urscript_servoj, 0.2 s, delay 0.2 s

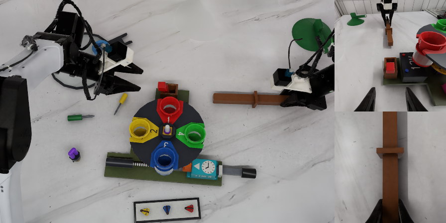R joints -13 125 89 -59 -32 -103, 392 -297 21, 3 54 -84, 100 -2 2, 20. L joints -10 130 93 -41 66 78, 416 77 85, -9 -92 -39, -99 10 -2, 41. Camera -10 16 853, 41 -1 -91, -1 -100 1
servoj([-0.2232, 2.1842, 1.5472, -1.0280, -0.5581, -1.7954]) # right
rq_move(200) # right
servoj([-0.1700, 2.2678, 1.6178, -0.7069, 1.1561, 1.3561]) # left
rq_move(143) # left

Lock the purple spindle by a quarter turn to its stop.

servoj([-0.2261, 2.1867, 1.5443, -1.0400, -0.5555, -1.7987]) # right
rq_move(142) # right
